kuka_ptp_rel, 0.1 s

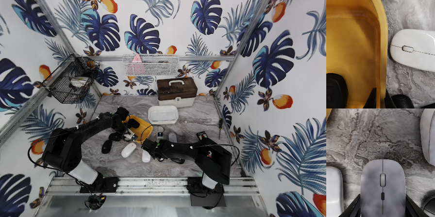R joints 64 99 55 -37 18 62, 190 -41 34, 34 1 -94, 0 -100 -1, 57. L joints -19 97 63 -50 6 103, 292 189 62, 6 -13 -99, -85 51 -12, 11. Camera -56 -62 796, 63 0 -78, 0 -100 0

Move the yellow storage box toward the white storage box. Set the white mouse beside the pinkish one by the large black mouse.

R: PTP_REL {A1 0.01, A2 -0.04, A3 -0.03, A4 -0.05, A5 -0.04, A6 0.30}
R: GRIP(84.3)
L: PTP_REL {A1 -0.09, A2 0.13, A3 0.15, A4 -0.14, A5 -0.01, A6 0.07}
L: GRIP(34.4)
